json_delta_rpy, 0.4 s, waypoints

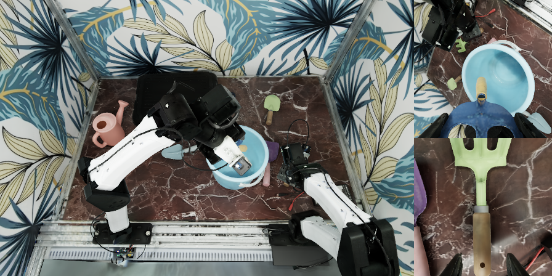R 204 -307 52, 35 -19 -92, -44 -90 2, 46. L 175 -61 344, 16 -49 -85, -52 69 -50, 70. Camera -141 -10 940, 50 2 -87, 1 -100 -2

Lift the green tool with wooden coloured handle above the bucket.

{"right": {"position": {"x": 12.0, "y": -4.0, "z": -32.6}, "rotation": {"roll": 0.3, "pitch": -0.6, "yaw": -0.2}}, "left": {"position": {"x": 16.9, "y": -37.6, "z": -108.9}, "rotation": {"roll": 13.7, "pitch": 6.9, "yaw": 1.8}, "grip": 0.59}}
